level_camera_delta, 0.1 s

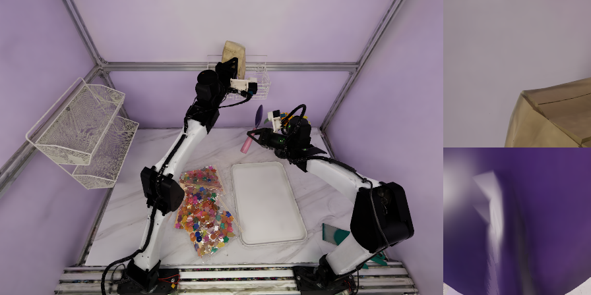R 122 539 511, -82 22 53, 47 79 39, 21. L 47 310 640, 43 -29 85, -3 94 34, 9. Camera 795, 0 77 64, 100 -1 0

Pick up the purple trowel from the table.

R500500500500500500479 L505526515492501504491
